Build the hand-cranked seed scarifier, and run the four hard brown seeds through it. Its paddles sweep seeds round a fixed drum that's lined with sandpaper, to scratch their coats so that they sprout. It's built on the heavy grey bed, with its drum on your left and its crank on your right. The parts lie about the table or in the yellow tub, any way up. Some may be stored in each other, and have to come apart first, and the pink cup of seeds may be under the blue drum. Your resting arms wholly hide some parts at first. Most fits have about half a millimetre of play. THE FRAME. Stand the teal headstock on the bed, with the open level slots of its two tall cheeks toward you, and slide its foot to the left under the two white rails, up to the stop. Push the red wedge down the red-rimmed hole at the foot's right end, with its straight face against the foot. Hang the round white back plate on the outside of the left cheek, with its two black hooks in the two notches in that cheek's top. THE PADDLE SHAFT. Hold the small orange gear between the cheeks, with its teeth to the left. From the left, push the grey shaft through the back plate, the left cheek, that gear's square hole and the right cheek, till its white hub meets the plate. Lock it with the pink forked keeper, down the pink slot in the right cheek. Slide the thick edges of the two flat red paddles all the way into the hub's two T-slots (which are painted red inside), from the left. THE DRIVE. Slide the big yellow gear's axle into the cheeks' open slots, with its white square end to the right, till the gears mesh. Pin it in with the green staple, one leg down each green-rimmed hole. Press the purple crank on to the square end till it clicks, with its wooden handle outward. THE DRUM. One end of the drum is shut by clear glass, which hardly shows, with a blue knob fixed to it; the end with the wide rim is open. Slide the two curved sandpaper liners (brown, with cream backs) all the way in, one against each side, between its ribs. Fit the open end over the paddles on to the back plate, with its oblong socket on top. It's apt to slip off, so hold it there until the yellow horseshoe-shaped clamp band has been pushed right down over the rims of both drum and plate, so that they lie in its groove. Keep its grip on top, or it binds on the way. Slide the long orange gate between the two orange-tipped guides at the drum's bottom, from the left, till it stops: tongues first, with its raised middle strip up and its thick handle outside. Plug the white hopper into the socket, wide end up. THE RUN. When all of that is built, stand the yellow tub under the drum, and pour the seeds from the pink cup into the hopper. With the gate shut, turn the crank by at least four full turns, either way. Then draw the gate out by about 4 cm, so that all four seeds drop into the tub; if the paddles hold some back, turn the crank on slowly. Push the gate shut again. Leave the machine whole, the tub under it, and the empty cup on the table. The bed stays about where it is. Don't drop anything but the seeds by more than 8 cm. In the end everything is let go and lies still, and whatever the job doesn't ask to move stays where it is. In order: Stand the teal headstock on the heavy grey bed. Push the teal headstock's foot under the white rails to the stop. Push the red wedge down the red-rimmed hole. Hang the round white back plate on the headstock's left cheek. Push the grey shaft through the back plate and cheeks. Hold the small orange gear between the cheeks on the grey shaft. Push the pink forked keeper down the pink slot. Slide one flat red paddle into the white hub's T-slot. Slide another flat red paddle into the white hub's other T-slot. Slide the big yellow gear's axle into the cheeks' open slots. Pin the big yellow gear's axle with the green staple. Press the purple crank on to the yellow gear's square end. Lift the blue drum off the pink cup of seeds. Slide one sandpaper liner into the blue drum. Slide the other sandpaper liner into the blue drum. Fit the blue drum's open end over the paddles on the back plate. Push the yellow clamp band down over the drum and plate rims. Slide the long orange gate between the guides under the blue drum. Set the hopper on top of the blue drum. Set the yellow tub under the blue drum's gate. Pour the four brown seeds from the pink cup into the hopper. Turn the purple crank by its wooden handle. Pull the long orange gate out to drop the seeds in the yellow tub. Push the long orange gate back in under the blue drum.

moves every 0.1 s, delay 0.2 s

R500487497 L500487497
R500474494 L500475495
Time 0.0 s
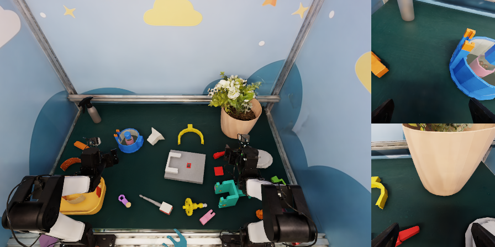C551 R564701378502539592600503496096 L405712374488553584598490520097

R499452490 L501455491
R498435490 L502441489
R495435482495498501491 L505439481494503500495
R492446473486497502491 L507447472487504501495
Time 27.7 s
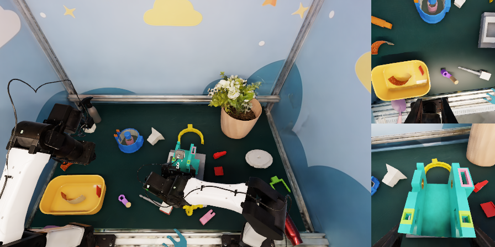C551 R497688346512548587599503485084 L419654334504595532599501487025

R535489468482500500500
R531496472482500498500
R524506480478501497485
R519516488474501497485
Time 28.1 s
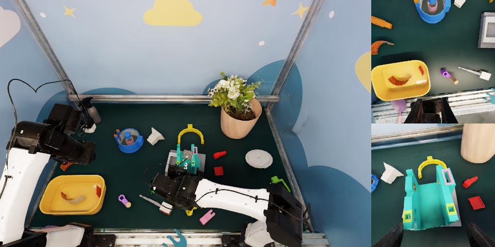C551 R505681340510555583599505485084 L419654334504595532599501487025

R515522494471500499480
R513525496469499501487
R508525495469496503480
R504524494469494506487
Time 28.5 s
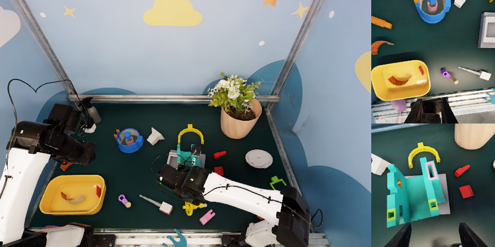C551 R510681338512568572598504480064 L419654334504595532599501487025

R502525494470492509480
R501525493471491511487
R500524493473490514479
R498523494475489516486
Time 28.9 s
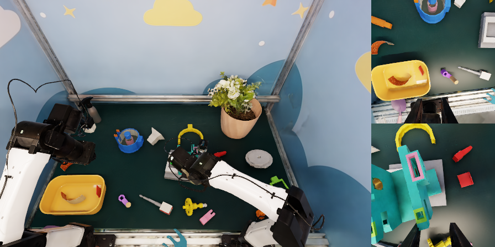C551 R515686340506586550597506477036 L419654334504595532599501487025

R498522494477488519481
R498523494479488521488
R498524493482488523486
R495529492482487525486
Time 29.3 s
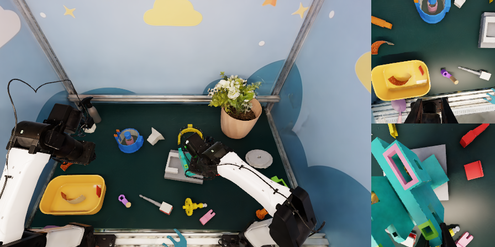C551 R518689343491594533596517478015 L419654334504595532599501487025

R491534492483486527486
R488539492483485529490
R486542490485485530490
R485546489486485531490
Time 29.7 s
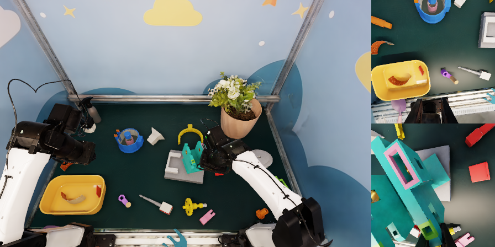C551 R523688345473592529592533479015 L419654334504595532599501487025

R488548485487485530490
R492550481487486528490
R492554481488487526490
R500500500500500500490
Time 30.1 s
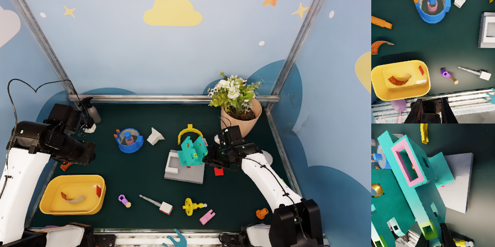C551 R522689351445578530579561489015 L419654334504595532599501487025

R500500500500500500490
R498495495497502492490
R498498495
R498499496
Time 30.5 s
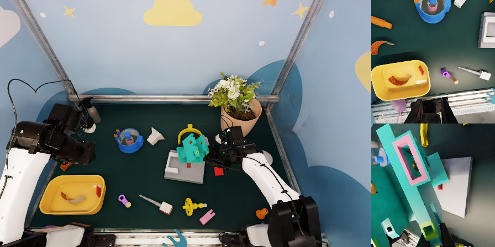C551 R523690353443576531578562489013 L419654334504595532599501487025

R498499497
R498499497
R497499497
R497499497 L508505503502503498500
R497499497 L516509507505506496500
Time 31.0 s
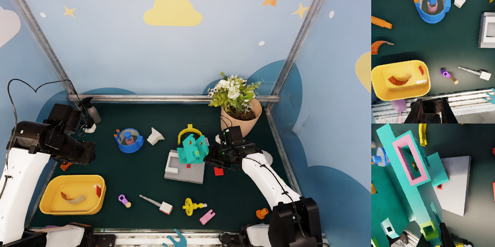C551 R523690353445577531578561489013 L419654334504595532599501487025

R498499498 L527515512508511493510
R498499498 L535515516512514490510
R498499498 L529508516511511491505
R497499498 L532507519513512490507
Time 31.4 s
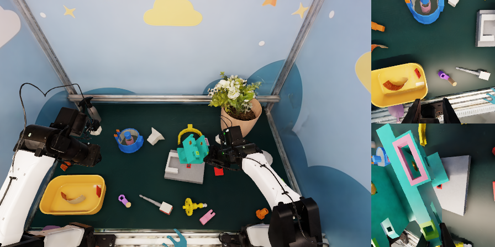C551 R524690353445577531578561488013 L423658335508594533598498481032

R497499498 L535507522515514489507
R498499499 L530507517512512490500
L533506519514514490506
L537506522516515488506
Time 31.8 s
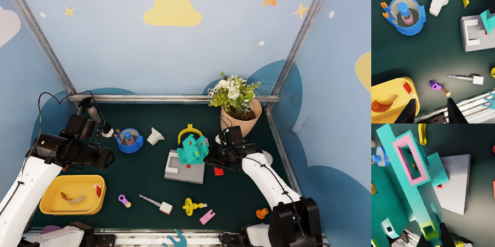C551 R523690352444577530578561488013 L431663338518590539596493471041

R498499501 L531504517513513491500
R499499501 L534504519514514490507
R499500502 L537502522517516489507
R500500502 L531504517514514491500
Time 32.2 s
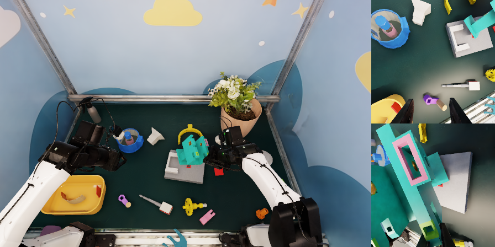C551 R523690351443577529578562488013 L440670342531585543590488458048

R499499502 L533503518515515490507
R500500502 L538500521518516488507
R499499502 L531500517515514490500
R500500502 L534502518515515490507
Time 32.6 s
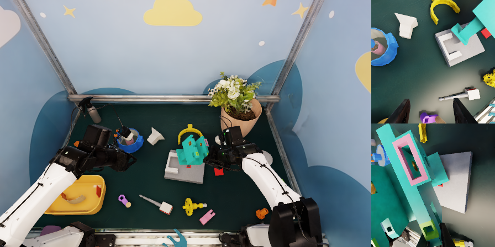C551 R523690351443577529578562488013 L448674346543578546583487446058

R499500502 L538502521517517489507
R500500502 L544509522518519489506
R500500502 L547512521519521488500
R500500502 L548507523521521487500
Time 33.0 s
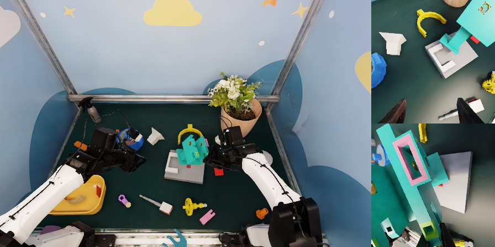C551 R523690351443577529578562488013 L457679351555569548574487434067

R500500502 L548503523523522486500
R499499502 L548501523524522486500
R499500502 L547500521524522486500
R499499502 L546500519524522486500
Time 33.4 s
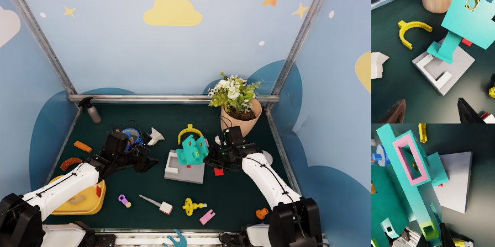C551 R523690351443577529578562488013 L469689356568559544560490420068

R500499502 L543498516523520487500
R500499502 L534494511520516488500
R500500502 L529491509518515489500
L525490508517513490500
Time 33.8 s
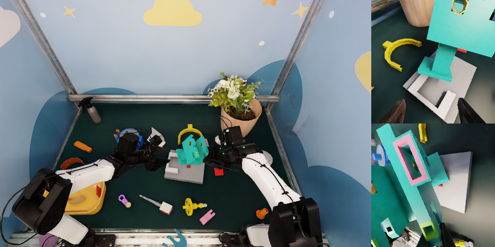C551 R523690351443577529578562488013 L481695362580546538544497410068

L523494507515512492500
L521493506513511493500
L518488506512509493500
L516486507512508493500
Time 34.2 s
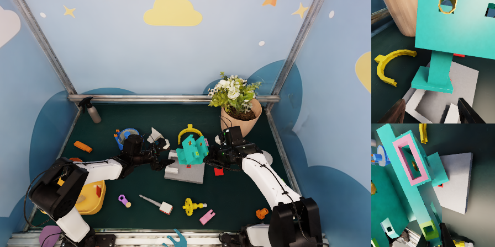C551 R523690352443577530578562488013 L487698364586538534535504406068

L515488506511507494500
L515491505510507495500
L515493504509507495500
L514493504508507495500
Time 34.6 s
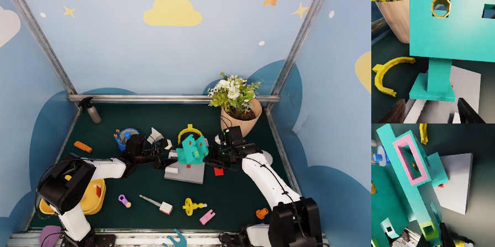C551 R523690352443577530578562488013 L489698365589533532531508405068

L511492504507506496500
L508491503506505496500
L507490502506504497500
L506491502505503497500
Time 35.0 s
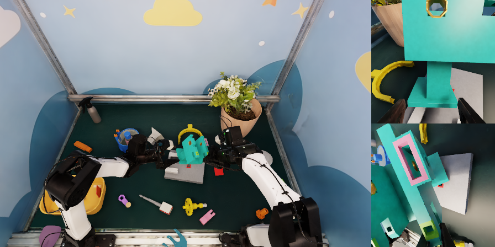C551 R523690352443577530578562488013 L492699366591530529527511404068

L505493502504503497500
L505493502504503497500
L504494501504502498500
L503495501503501499500
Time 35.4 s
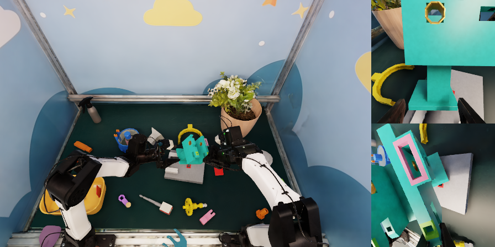C551 R523690352443577530578562488013 L493698366592528529526513404068

L502497500
hold
hold
hold
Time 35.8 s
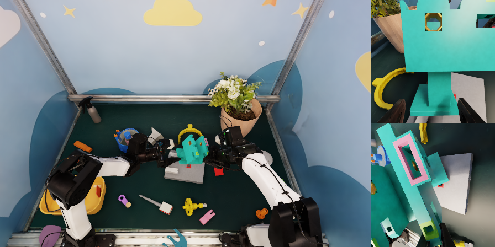C551 R523690352443577530578562488013 L494697367592526528525515404068

hold
L508504503
L516507505
L515507505
L514507506
L511505508498497500500
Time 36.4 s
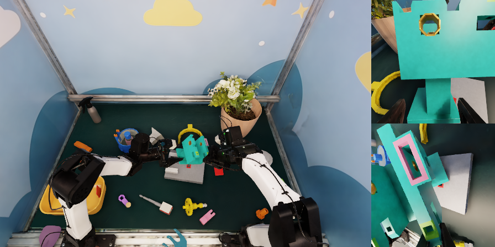C551 R523690352443577530578562488013 L496697367593526527523516404068

L512505510498496500500
L511506509498496500500
L506505507498496500500
L505505507498496500500
